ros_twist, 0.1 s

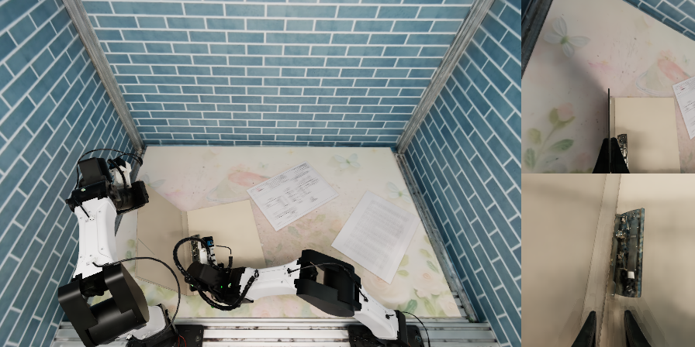R 195 245 24, 55 55 -63, 35 -83 -43, 24. L 342 392 204, 61 -15 -78, 21 -91 34, 3. Camera -130 55 896, 63 -1 -78, 0 -100 1

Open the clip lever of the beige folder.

right_twist: {linear: {x: 0.012, y: 0.003, z: -0.004}, angular: {x: -0.01, y: -0.12, z: 0.05}}
right_gripper: {position: 0.024}
left_twist: {linear: {x: 0.000, y: 0.000, z: 0.000}, angular: {x: 0.00, y: 0.00, z: 0.00}}
left_gripper: {position: 0.000}
